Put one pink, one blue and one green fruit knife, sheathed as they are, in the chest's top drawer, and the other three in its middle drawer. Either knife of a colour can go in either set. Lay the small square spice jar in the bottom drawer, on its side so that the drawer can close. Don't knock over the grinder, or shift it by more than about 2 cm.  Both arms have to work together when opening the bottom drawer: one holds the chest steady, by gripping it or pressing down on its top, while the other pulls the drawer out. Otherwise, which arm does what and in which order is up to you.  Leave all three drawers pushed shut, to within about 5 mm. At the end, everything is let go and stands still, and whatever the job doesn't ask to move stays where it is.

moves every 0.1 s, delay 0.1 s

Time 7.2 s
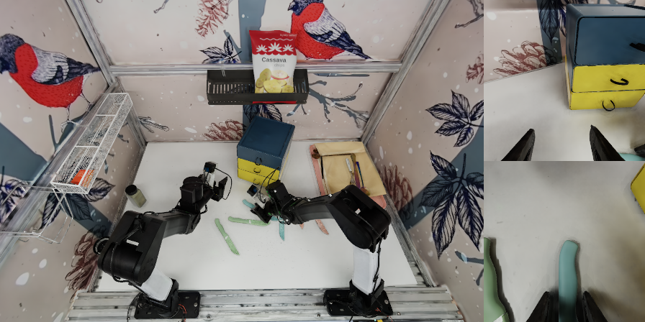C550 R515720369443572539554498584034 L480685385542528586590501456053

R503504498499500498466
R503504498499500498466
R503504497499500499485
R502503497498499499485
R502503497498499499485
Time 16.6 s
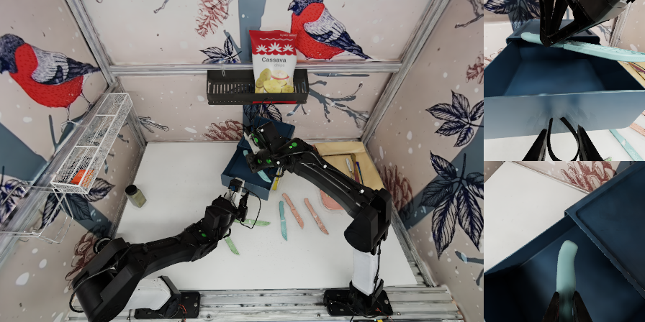C550 R511662385464576554585504552016 L504675362544526586589501454028

R492496504503504500490 L497499494
R491496504503503500490 L497499495
R492496505502503500490 L497499495
R494497505502503500490 L497499495
R497496503502503500490 L497499496
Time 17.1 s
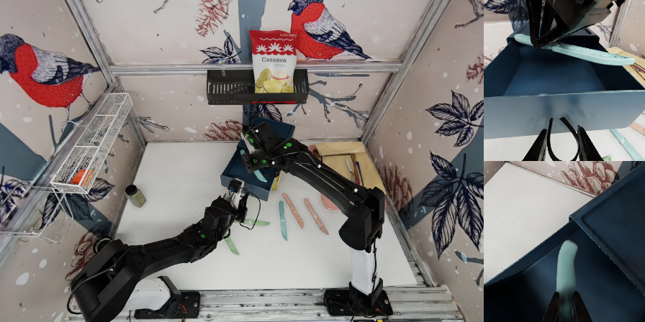C550 R508663386465576555586504551016 L503675361544526586589501454028

R498495502 L498500498
R498495501
R498495501
R498496501
R499498501
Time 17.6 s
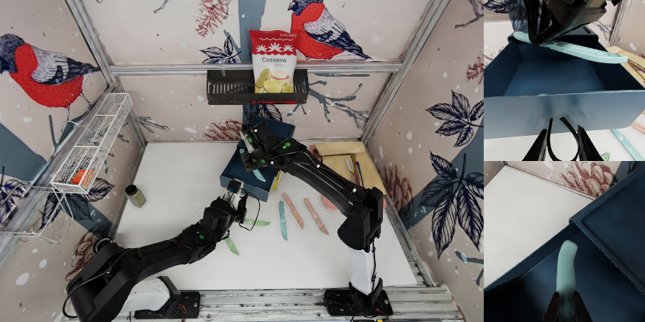C550 R508662386465575556587503549016 L503675360544527586589501454028

hold
hold
hold
hold
hold
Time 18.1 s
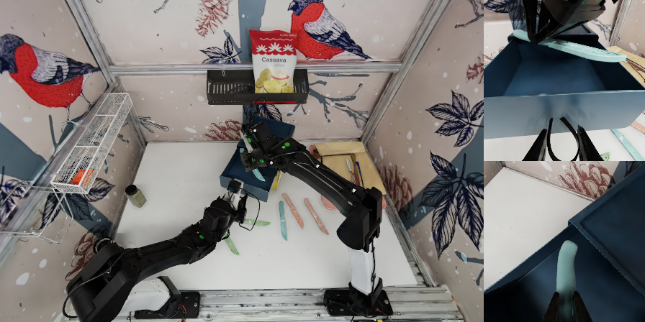C550 R508662386466575557588503548016 L503675360544527586589501454028

hold
R500513501
R500527502
R501540503
R502541503500499502490
R500523506503499504490
R498509508505499506490
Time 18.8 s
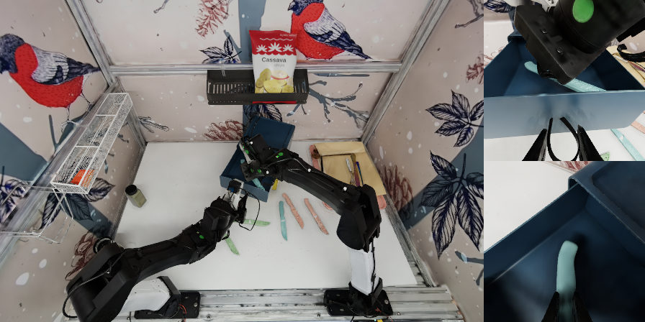C550 R508678385470579553588501548016 L503675360544527586589502454028

R497497507506499506490
R500498504504499505490
R503497502502499503490
R504497499
R505496498500498501518
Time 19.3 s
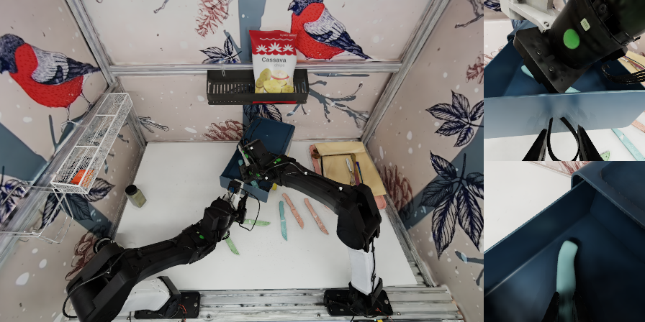C550 R506680387467575557587502548016 L503675360544527586589502454028

R505496498500498501518
R506496498500499502516
R506496499
R506496499
R504496499
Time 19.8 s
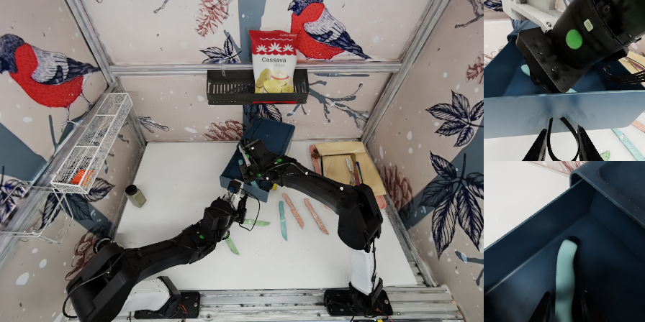C550 R507680387466575556587503549033 L503675360544527586589502454028

R502481497 L500499500500500500525
R499466496 L500499500500500500525
R499464497 L501499500500500500518
R498453498 L501502500
R500454495501500499500 L500503499
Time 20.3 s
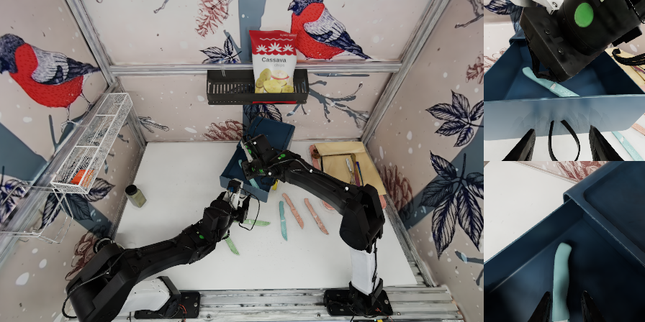C550 R508674387465575556587504548033 L503674360543526586589501455052

R500463494 L501503499
R511470489 L499506494496496501500
R523484483498501496500 L496509490494492501500
R533485479497502496500 L494512486491488501500
R526485484499502498500 L492509491493489501500
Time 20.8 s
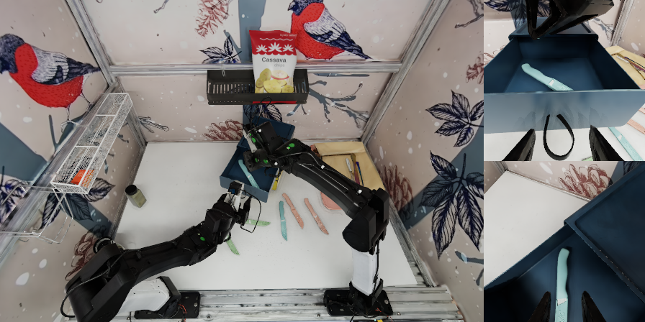C550 R511660385465574557587504548033 L503675358541528587590501457052

R529487486 L490511493492487501500
R533496486 L489513493492486501500
R539502483499502498500 L491514490491485501500
R528497490 L491513492492487501500
R526497491 L489515494492486501500
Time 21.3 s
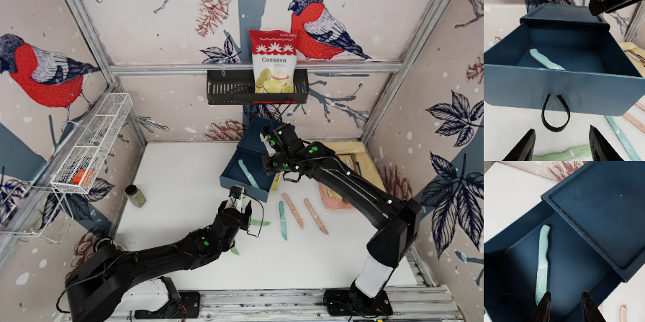C550 R526657378469576557589503545033 L502678353530534589595497469052

R526502489503500501500 L487519494491485502500
R534510486 L488523492490484503500
R524504492 L489520494491487503500
R521504494503500501500 L487521494491486503500
R520509494504500501500 L484523494491485503500
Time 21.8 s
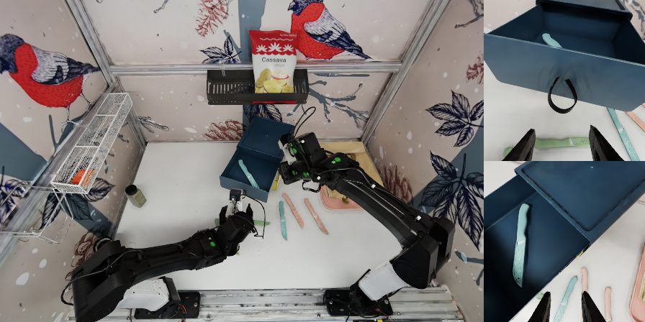C550 R540659373471576558590502543033 L500681351518541589598493483052

R527519490 L485525493490485504500
R521513494502501501500 L485522494492488504500
R518512497504501502500 L483522493492487504500
R516516498504500502500 L482522492491486504500
R521525494503500501500 L482525491490484504500
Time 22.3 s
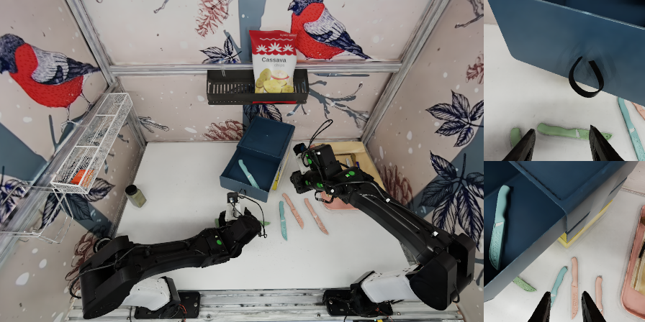C550 R551667368472576559591501541033 L497687349506549587600491498052

R516518498503500500500 L483521493492487505500
R512517499504500501500 L481523491492487505500
R512520500505500501500 L480523490492486505500
R518528497504501501500 L480525489491485505500
R513520500504500501500 L481520490493488506500
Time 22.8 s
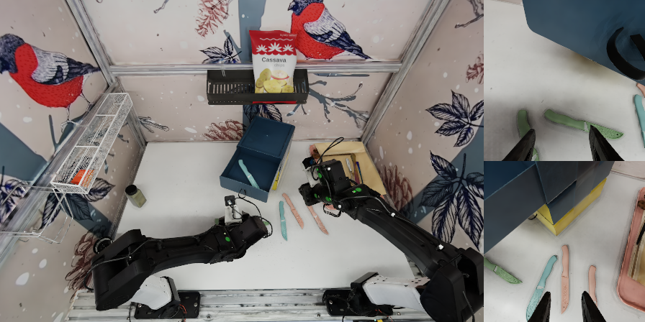C550 R560679364474576559592500539033 L495693346495557582599490513052

R511519501504500501500 L480520488493487506500
R510520502506499501500 L480520486492486506500
R515528499505500501500 L480523485491485506500
R511522500504500501500 L480519487493488507500
R510519503504500501510 L479520485492488507491
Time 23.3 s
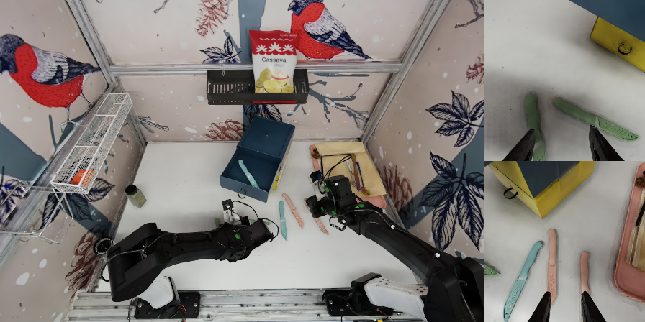C550 R569692360477577560593499537033 L492700343484563576595490528052

R509517504506499501510 L480519484491488506491
R511520502505500501506 L482520484491488506495
R510519501504500500500 L482519484491489506500
R505510504505499501500 L483516485492491507500
R503506506505499501500 L483513486492493507500
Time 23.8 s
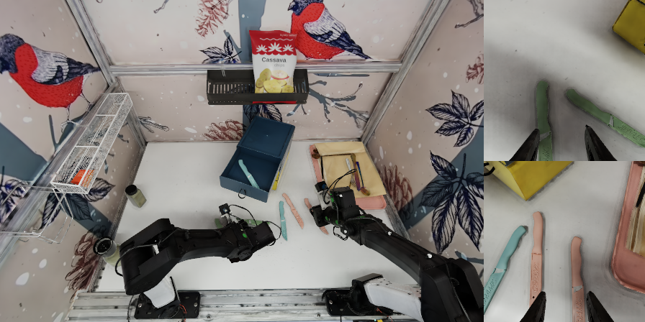C550 R575702358479576561594498535042 L490705340475568569591491541043

R502506505504499501500 L484512487493494507500
R502507504503499501500 L484511488493495508500
R502507503 L485511488493495508500
R502508503 L485510489493496508500
R500506503 L485509489494497508500
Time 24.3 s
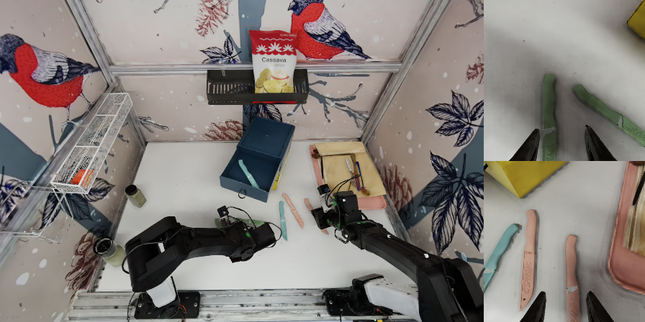C550 R577705359478574564594498534042 L489707338472570565588491547043

R500508502 L485509489494497508500
R501509501 L485509490494497509500
R501509501 L485509490494497509500
R500507501 L486507491494498509500
R498504502 L485505491495499509500
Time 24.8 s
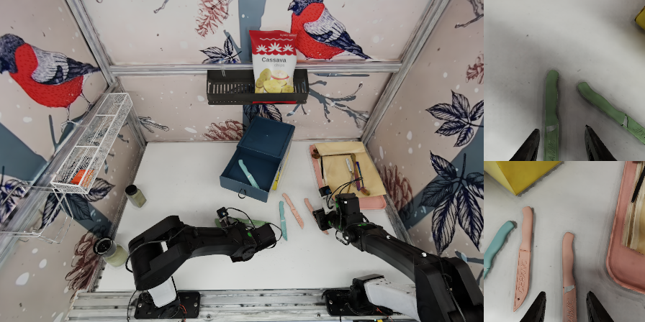C550 R578706358478573565594498534042 L488709337470571563586492550043

R498504502 L486505491495499509500
R498504501 L485505492495499509500
R498505501 L487504492496499508500
R499504501 L490502494497500506500
R499502501 L493501496498500504500
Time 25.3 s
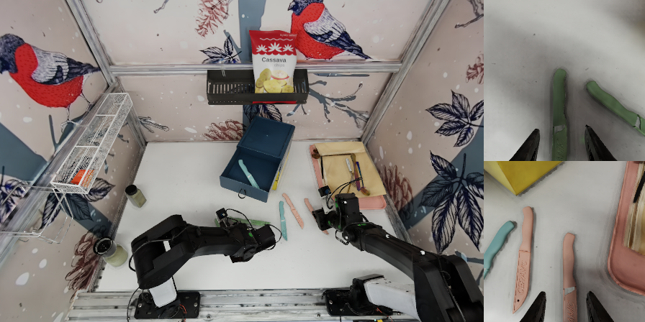C550 R578707359477573564594498535042 L486710336466572561586497551043

L496500498
L498500499
hold
hold
hold
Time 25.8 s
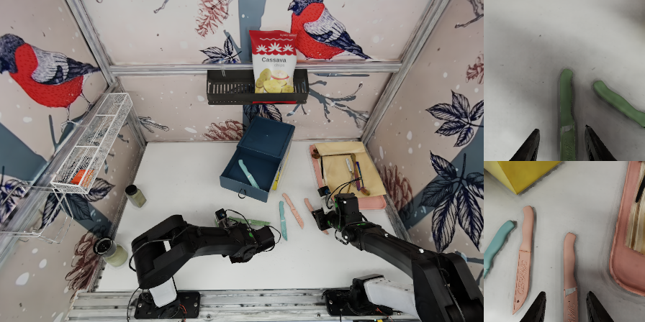C550 R578708359477573564594498535042 L484710335464572559586501551043

hold
R498510511500501499500
R497520522
R497518522
R498508520504502500500
R498497521509501501500
R498500518508502501500
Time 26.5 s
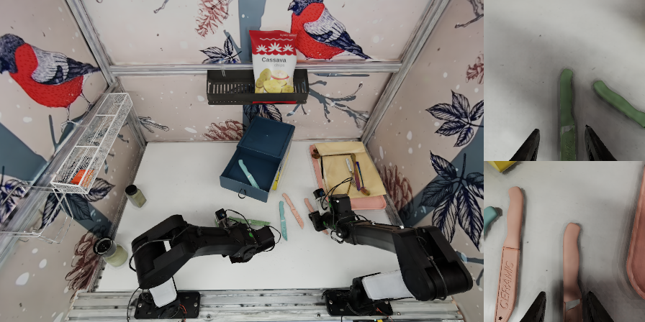C550 R577717361478577560593499536042 L484710335464572559586501551043

R499506513505502500500
R500507508503501500500 L496510511
R501506505503502500500 L491520521
R501505503 L490525520
R501504502 L491527512
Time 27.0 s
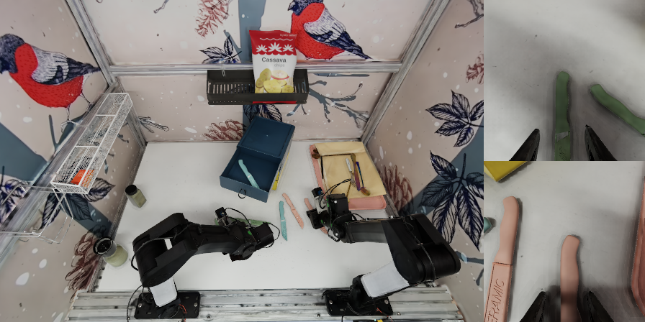C550 R576720365477574563593498536042 L483712338464572559585500553043

R502503502 L498522506
R502503501 L500518503
R502503499 L498515502
R502503498 L497514501
R502503498499501499491 L495512501
